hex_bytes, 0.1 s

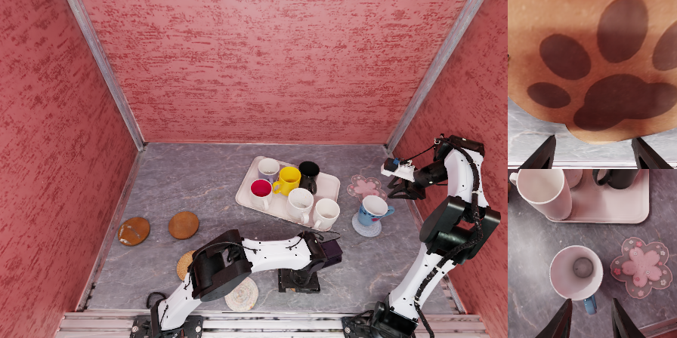R 461 704 489, -47 87 16, 32 0 95, 39. L 137 866 226, -2 99 -15, 100 2 -3, 74. Camera 883, 1 77 63, 100 -1 0

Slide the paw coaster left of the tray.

80080080080080080094F8947F87E97C98096CE377
